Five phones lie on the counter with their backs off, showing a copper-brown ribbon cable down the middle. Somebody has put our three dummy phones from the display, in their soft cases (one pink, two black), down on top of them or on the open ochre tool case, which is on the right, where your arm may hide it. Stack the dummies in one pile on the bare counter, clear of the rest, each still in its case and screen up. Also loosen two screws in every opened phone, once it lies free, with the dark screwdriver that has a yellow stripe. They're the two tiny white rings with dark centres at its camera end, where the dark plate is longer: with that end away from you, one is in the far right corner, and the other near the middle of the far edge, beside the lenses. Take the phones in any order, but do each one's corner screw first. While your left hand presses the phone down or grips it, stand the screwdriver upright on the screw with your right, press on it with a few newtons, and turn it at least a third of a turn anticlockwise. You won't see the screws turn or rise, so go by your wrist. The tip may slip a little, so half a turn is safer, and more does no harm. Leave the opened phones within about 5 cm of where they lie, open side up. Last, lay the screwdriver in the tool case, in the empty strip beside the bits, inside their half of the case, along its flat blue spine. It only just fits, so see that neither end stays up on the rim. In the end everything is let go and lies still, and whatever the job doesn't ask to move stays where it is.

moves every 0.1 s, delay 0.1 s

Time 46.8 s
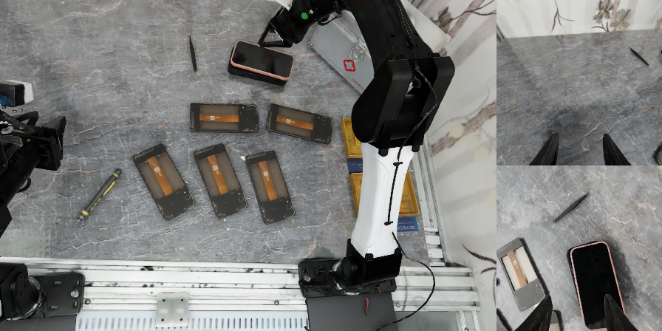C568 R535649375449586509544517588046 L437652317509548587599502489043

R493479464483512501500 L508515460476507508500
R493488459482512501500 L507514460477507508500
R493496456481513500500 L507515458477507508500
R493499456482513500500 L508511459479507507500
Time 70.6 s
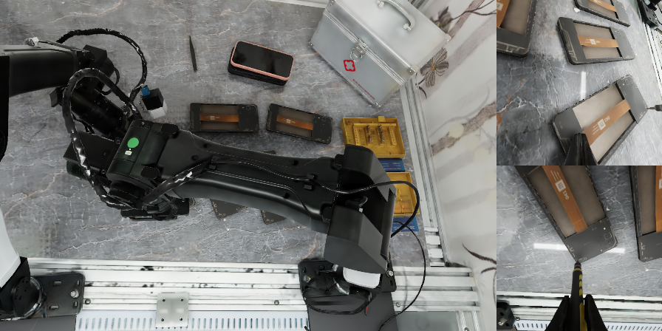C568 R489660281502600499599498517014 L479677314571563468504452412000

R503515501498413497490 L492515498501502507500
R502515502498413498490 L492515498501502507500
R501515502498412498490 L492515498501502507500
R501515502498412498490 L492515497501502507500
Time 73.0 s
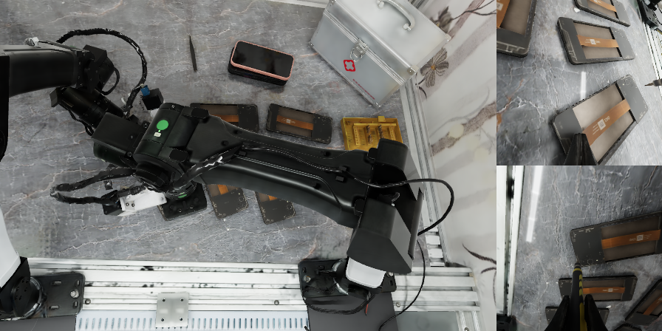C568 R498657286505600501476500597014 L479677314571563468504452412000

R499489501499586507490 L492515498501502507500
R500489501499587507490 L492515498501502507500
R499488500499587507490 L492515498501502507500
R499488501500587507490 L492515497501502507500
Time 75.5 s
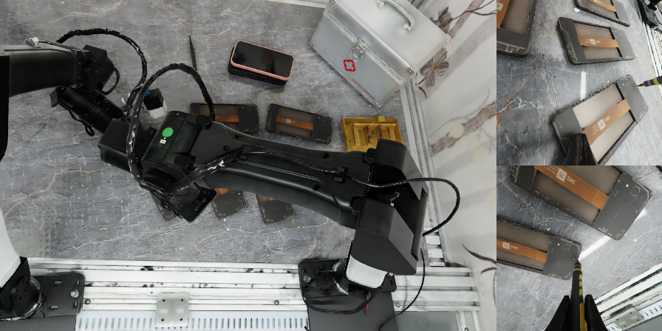C568 R499661285501600499578498437014 L479677314571563468504452412000

R498495502 L492515498501502507500
L492515498501502507500
L492515497501502507500
L492515497501502507500
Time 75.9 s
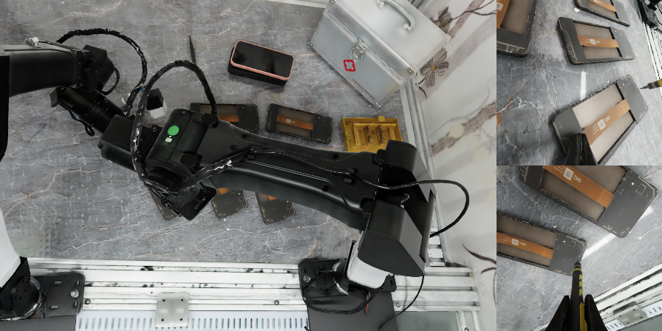C568 R498659286498600500577502437014 L479677314571563468504452412000

R502502501 L492515498501502507500
R503503502499500498490 L492515498501502507500
R503504501 L492515497501502507500
R503506500 L492515497501502507500
R503506499499499497490 L492515498501502507500
R502505498 L492515498501502507500
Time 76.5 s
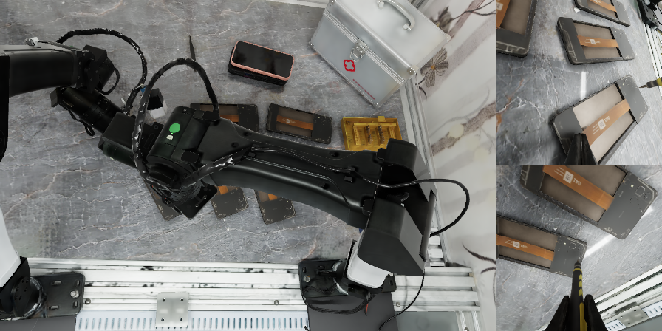C568 R498659286498600500577502436014 L479677314571563468504452412000

R502505499 L492515497501502507500
R502505499 L492515498501502507500
R502505498 L492515498501502507500
R502505499 L492515498501502507500
R501505499 L492515497501502507500
R501504499 L492515498501502507500
L492515498501502507500
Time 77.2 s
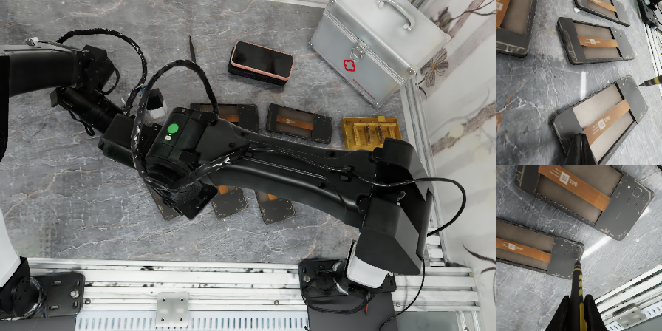C568 R499660286500600499577500436014 L479677314571563468504452412000

L492515497501502507500
L492515498501502507500
L492515498501502507500
L492515498501502507500
R500505500 L492515498501502507500
R501509500499500498490 L492515498501502507500
R501511500499500497490 L492515497501502507500
R501514500498500496490 L492515498501502507500
R502513499498476497490 L492515498501502507500
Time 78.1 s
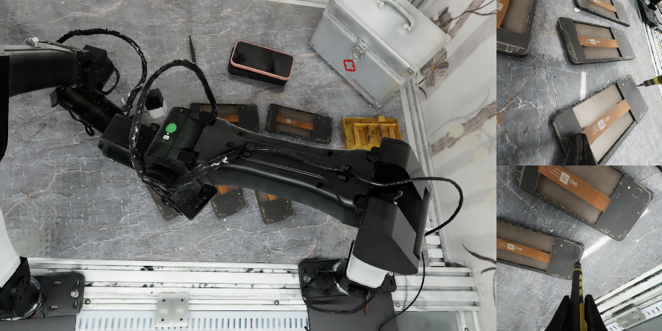C568 R498660286501600499577499436014 L479677314571563468504452412000

R502513500498452497490 L492515498501502507500
R503513499498433498490 L492515497501502507500
R502513499498424498490 L492515497501502507500
R502513499498419498490 L492515497501502507500
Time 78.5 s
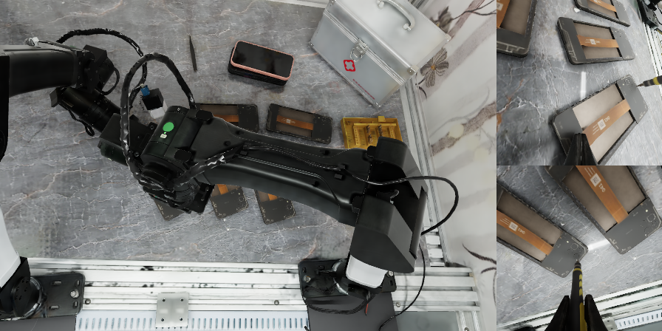C568 R498660286502600498596498473014 L479677314571563468504452412000

R502513499498416498490 L492515498501502507500
R502513500498415498490 L492515498501502507500
R502513500498414498490 L492515498501502507500
R502513499497414498490 L492515497501502507500
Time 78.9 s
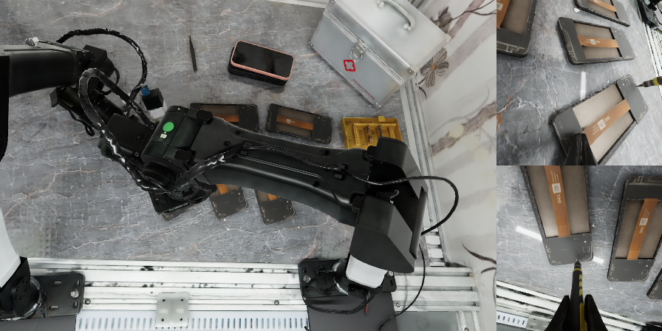C568 R498660287502600499586498550014 L479677314571563468504452412000

R502513499497414498490 L492515498501502507500
R502513499497414498490 L492515498501502507500
R502513498497413498490 L492515498501502507500
R502513498497413498490 L492515498501502507500
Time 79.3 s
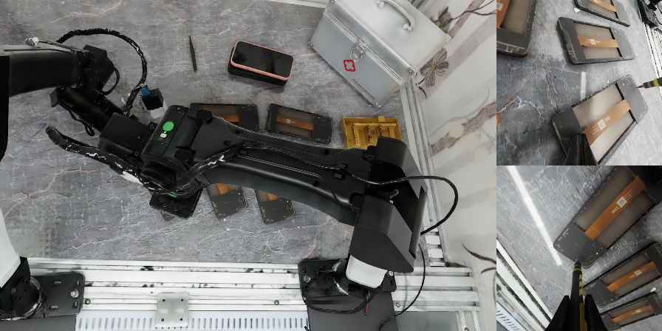C568 R498660287503600500521500598014 L479677314571563468504452412000

R502513498497414498490 L492515498501502507500
R502513497497414498490 L492515498501502507500
R502513497497414498490 L492515498501502507500
R503498497498437497490 L492515497501502507500
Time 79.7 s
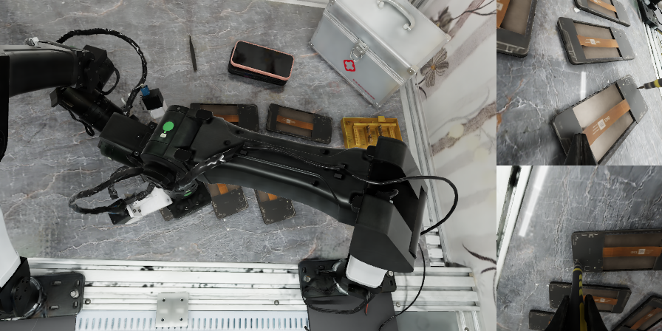C568 R498660287502600501442501582014 L479677314571563468504452412000

R503483498498461497490 L492515498501502507500
R503469498498480498490 L492515498501502507500
R504471498499490499490 L492515498501502507500
R512482496499502499490 L492515498501502507500
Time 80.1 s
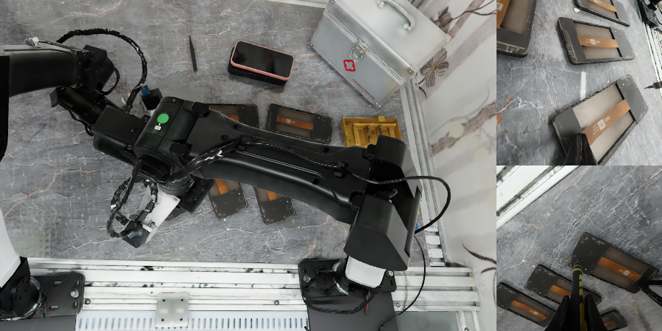C568 R496656287502600500414502552014 L479677314571563468504452412000

R521493494499512499490 L492515497501502507500
R519495495500536499490 L495503499501502507500
R514492497501558501490 L497491501501502507500
R506489499503573502490 L500479502501502507500
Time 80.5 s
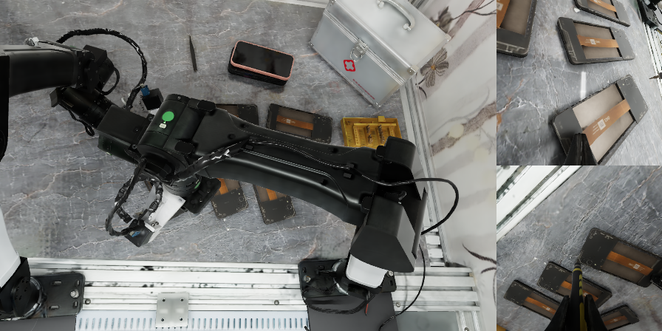C568 R500655286506600499423505563014 L479677314570564468504452412000

R505491499503581502490 L502468505502502507500
R505492499502585502490 L503459504501501504500
R505492499502587502490 L503453502
R505492498502588502490 L510453499
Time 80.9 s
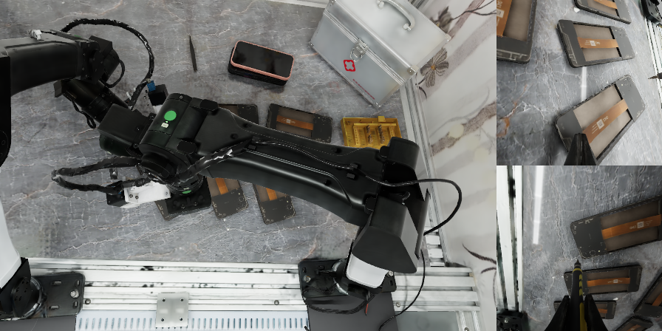C568 R501654286506600499485502599014 L479674316566567467504453412000

R505491498502589502490 L518456498501500501500
R504491497502589502490 L526463498
R504491497502589502490 L530469500501501500500
R504491497503589503490 L531474502
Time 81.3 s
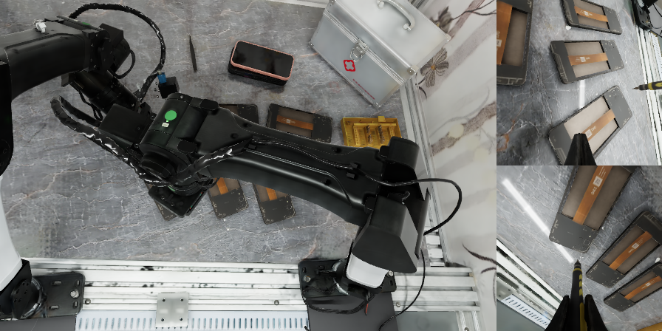C568 R501655286506600498562497578014 L485667316564568465502453412000

R503491497503589503490 L532477504
R509491496502572504490 L532483503500499499500
R514491496502556505490 L533487505
R518490496502543505490 L534490506
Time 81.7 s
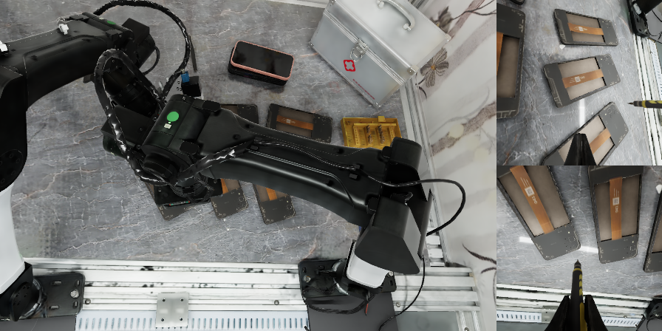C568 R503655286507600498599494514014 L494664315562569464500454411000

R516490498503536506490 L534493506500499498500
R515491499503533507490 L533493506
R516493498502531507490 L532493507500499497500
R516495499502530507490 L526494506500498497500
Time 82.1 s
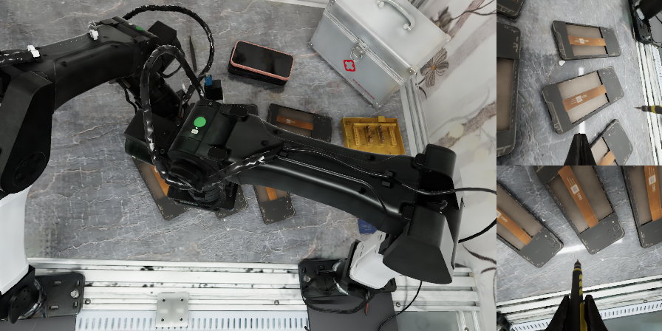C568 R510654285505600498598495480014 L503666316561570462499453412000

R515496499502529507490 L522495507500498497500
R508496499502521506490 L516492506500498497500
R505499499502520506490 L513492506501498496500
R503502500502519506490 L510491505501498496500
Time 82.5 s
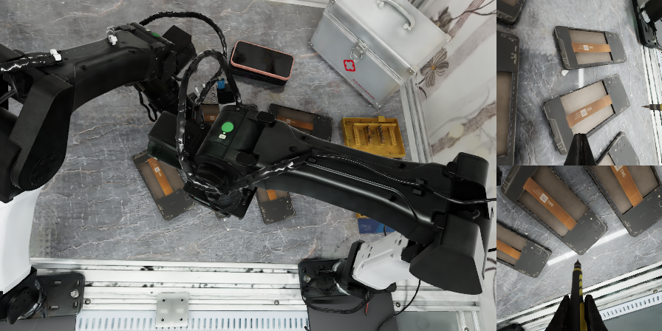C568 R515654284503600499590497457014 L508669317560570461499452412000

R505504499501519506490 L509492504501499496500
R503501500501514506490 L508492502500499496500
R500500501502514506490 L508493501500499497500
R498502501502514506490 L508493501500499497500
